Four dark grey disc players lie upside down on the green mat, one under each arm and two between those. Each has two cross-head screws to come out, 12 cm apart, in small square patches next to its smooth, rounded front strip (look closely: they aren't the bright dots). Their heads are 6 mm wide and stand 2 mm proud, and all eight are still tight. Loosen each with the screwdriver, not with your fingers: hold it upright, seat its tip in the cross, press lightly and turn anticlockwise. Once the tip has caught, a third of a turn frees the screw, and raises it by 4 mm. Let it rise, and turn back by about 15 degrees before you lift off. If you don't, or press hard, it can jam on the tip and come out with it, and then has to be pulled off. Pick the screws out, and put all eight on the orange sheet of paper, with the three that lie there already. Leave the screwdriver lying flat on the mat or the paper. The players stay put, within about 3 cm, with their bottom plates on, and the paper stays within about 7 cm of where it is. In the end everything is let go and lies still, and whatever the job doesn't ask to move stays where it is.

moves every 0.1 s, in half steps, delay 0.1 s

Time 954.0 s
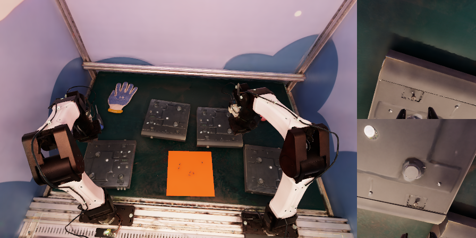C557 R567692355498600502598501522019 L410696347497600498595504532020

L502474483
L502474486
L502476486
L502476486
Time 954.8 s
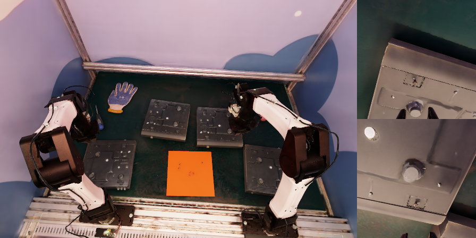C557 R567692355498600502598501522019 L410693345499600497595502532020

hold
hold
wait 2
R500522500500500500505 L500524500
R500540500500500500505 L499540498
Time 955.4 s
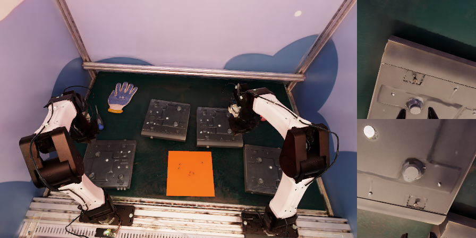C557 R567693355498600502598501522020 L410693344499600496595502532020

R500550500 L501554494
R498536507 L500546497
R499532511 L500542503
R499528511 L498540504
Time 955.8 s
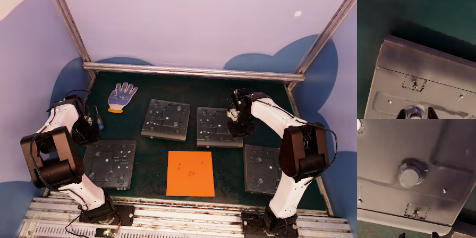C557 R568699354498600501598501522023 L410698344499600497595502532020

R498530507 L500544500
R499528506 L500544497
R499522506 L500540497
R499520506 L502540496
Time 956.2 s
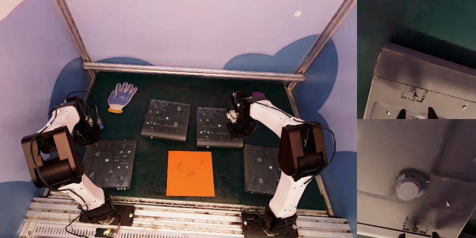C557 R567703354498600501598501522023 L410701344499600499595502532020

R499520506 L502542496
R500518503 L502540493
R500518503 L502538493494500499500
R500516503 L502536493
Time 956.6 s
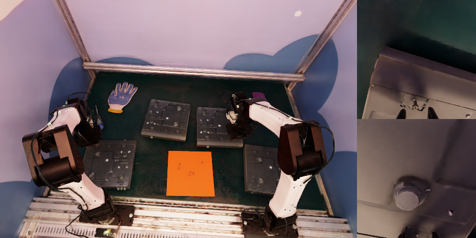C557 R567705354498600502598501522023 L410703344498600499595502532020

R500512503 L502532493494500499500
R501510502 L502528493494500499500
R501510502499500498485 L502526493493500498489
R500510500497500500485 L504528492493500498489
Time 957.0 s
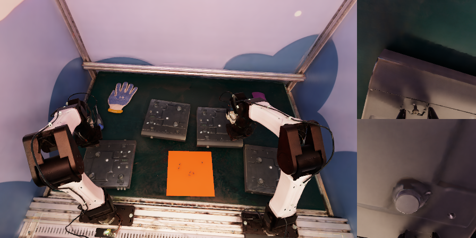C557 R567705355498600502598501522019 L410704345498600500595502532017

R500510500497500500492 L504524492493500498494
R500510500 L501514494
R500510500 L502512493
R500510500 L504512495
R500510500497500500492 L504512495496500498493
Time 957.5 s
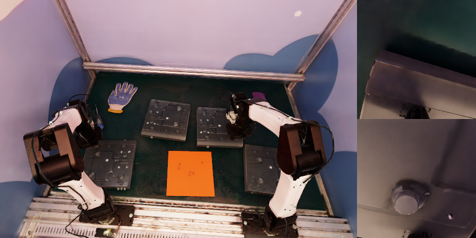C557 R567705355498600502598501522007 L410705344499600498595502532007

R500510500497500500492 L504512495496500498493
R502510499 L504512495
R502510499 L504512495
R502510499 L504512495
R502510499 L504512495
R502510499 L504512495
R502510499 L504512495
R502510499 L504512495
R502510499 L504514495
R502510499 L504512495
R502510499 L504512495
R502510499 L504512495
R502504499 L504512495
R502496499 L504512495
R502486499 L504512495
R502474499 L504512495
R500460500 L504512495
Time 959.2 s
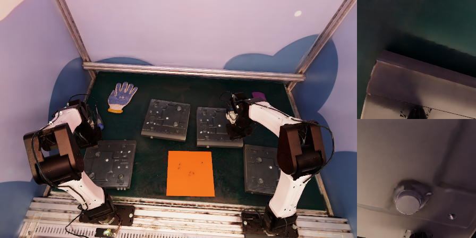C557 R567705355498600502598502522004 L410705344498600498595502532004

R499446498 L504512495
R495448494 L504512495
R490456490500498500496 L504512495
R468462472 L504512495
